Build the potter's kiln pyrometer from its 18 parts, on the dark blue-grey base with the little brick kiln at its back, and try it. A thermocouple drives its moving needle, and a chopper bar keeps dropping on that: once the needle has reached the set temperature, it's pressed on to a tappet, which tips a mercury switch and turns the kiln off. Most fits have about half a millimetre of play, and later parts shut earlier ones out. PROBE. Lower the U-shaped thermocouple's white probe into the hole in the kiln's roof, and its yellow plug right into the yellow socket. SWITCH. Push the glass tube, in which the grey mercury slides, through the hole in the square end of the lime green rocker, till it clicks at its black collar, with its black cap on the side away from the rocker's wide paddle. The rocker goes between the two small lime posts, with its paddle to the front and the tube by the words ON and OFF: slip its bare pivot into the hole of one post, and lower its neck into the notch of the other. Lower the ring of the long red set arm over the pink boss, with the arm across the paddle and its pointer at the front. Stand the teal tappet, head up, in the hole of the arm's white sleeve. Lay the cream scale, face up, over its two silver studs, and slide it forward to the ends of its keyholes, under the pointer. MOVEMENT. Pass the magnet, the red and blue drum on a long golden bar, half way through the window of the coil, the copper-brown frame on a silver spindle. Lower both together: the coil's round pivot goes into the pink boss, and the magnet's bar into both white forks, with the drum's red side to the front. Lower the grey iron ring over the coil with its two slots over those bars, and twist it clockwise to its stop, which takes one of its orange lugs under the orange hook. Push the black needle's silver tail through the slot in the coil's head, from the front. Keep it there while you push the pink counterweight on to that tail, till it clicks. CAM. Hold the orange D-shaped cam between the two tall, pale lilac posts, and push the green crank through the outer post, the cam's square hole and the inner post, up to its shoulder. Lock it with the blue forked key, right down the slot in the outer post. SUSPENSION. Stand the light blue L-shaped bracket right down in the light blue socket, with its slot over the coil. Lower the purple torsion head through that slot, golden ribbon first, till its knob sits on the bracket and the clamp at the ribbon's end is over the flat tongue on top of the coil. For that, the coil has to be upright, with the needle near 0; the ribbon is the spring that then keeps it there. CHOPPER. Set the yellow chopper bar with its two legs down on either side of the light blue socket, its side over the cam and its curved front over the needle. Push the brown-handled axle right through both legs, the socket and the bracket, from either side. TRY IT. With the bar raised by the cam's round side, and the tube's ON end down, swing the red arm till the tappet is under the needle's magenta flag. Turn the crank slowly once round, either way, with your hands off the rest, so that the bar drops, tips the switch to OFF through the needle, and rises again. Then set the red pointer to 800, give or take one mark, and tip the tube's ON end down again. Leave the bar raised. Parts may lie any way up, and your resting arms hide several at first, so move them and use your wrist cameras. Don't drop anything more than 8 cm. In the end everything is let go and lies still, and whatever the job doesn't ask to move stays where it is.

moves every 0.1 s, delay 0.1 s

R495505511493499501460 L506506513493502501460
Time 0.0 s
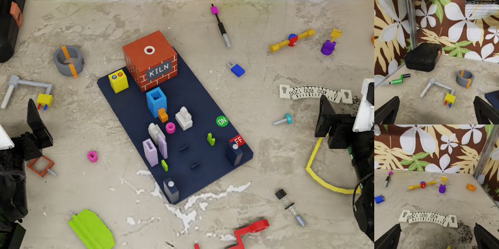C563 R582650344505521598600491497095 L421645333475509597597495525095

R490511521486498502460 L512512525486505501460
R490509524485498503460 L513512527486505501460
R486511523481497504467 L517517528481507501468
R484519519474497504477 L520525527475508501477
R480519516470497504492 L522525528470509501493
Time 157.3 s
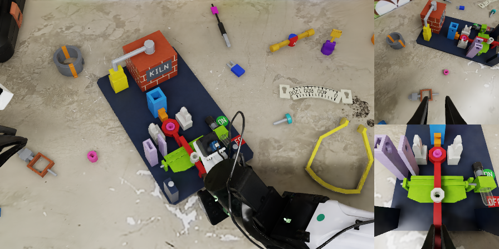C563 R515668311465571561585497552010 L437633313549568555576496436022

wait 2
R502502500499500500515
R503503499499500499515
R506491494499501497513
R510479490499502496500
R515458485499503496500
R515439484501503499500
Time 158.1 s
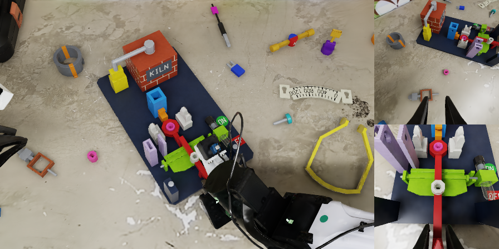C563 R516667308466574558585497553023 L437633313549568555576496436022

R516429484502502499500
R520434482501501496500
R521459492498496487500
R520481503496492480500
R519500513495487475500
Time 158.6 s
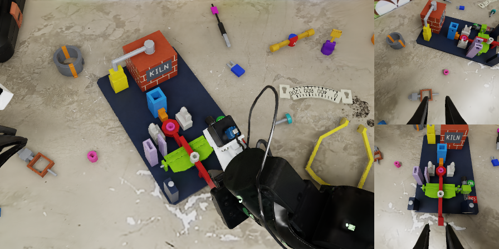C563 R517642304462570560583498555023 L437633313549568555576496436022

R518509516494484473500
R515509515493480476500
R513505515493478479500
R514504516492477481500
R515504515492476482500
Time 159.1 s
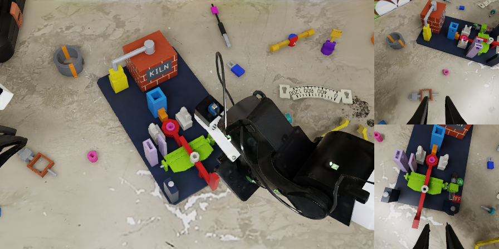C563 R522643312474583550571481568023 L437633313549568555576496436022

R517506515491476484500
R518507514489475485500
R520507514488475487500
R520508514487474489500
R523509512487473491500
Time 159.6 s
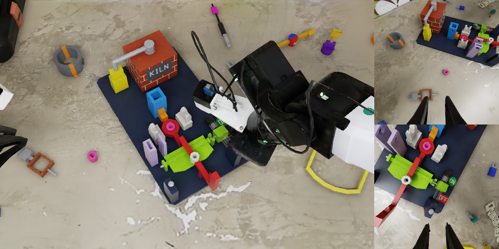C563 R529646325481592534546478586023 L437633313549568555576496436022

R524509511486472494500
R526509510486471497500
R526509510486471499500
R528509508486471503500
R528509507486471505500
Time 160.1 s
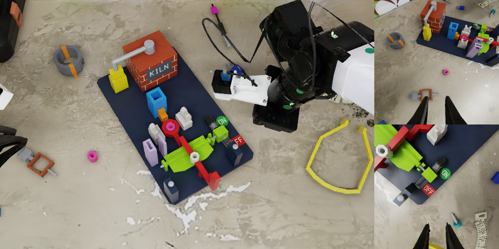C563 R539651336480597516519488597023 L437633313549568555576496436022

R531509506487471509500
R531509505488472512500
R532509502490473515500
R530508501491474517500
R518503494493479515500
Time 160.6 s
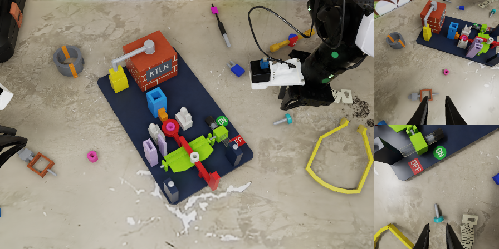C563 R551656346470595501495498600023 L437633313549568555576496436022

R514501493495482514500
R512500491496485514500
R512500494497487513500
R513502494496489512500
R508500491495492509500
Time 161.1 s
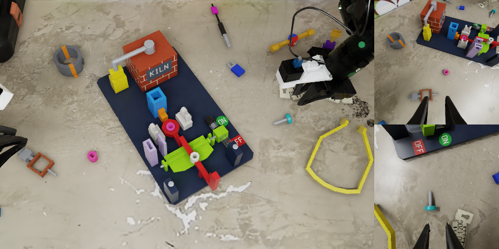C563 R561660351457590494474495597023 L437633313549568555576496436022

R501501488494495507500
R497502486493498506500
R496504486493499505500
R497508486492500504500
R497511486492501504500
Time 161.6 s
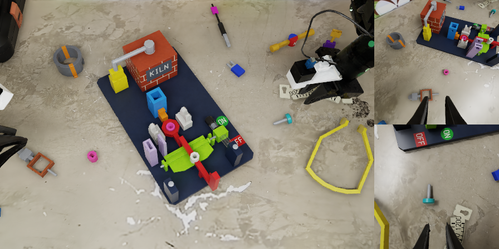C563 R564661353453588493470492595023 L437633313549568555576496436022

R498512486491501504500
R498511486492501504500
R498508487492501503500
R498505487492501503500
R498502487493501503500
